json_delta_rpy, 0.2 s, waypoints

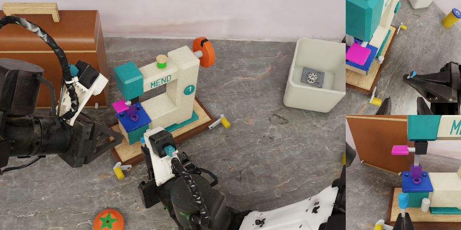R 285 23 132, 85 50 -17, 51 -86 -1, 2. L 280 84 198, 39 -71 -59, -66 -66 37, 27. Camera -29 0 681, 59 -4 -81, -2 -100 4

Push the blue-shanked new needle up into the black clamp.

{"right": {"position": {"x": 20.4, "y": -6.5, "z": -1.4}, "rotation": {"roll": -2.5, "pitch": 3.4, "yaw": 0.8}, "grip": 0.00}, "left": {"position": {"x": 14.8, "y": 1.9, "z": 18.3}, "rotation": {"roll": -7.0, "pitch": 6.8, "yaw": 9.5}, "grip": 0.30}}
